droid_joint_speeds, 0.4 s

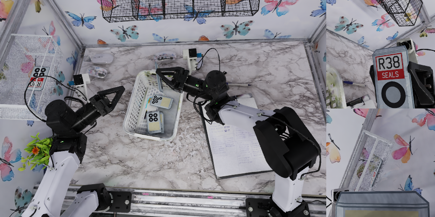R joints 34 117 68 59 -36 76, 397 86 262, 33 93 15, 37 2 -93, 57. L joints 8 60 32 22 53 -51, 321 217 280, 71 -70 -7, -36 -44 82, 85. Camera 0 -5 854, 41 12 -90, 5 -99 -11

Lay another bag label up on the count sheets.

[0.00, 0.01, 0.04, 0.12, -0.02, 0.03, 0.52, -0.28, 0.54, -0.39, 1.50, -0.16, -0.51, 0.08]
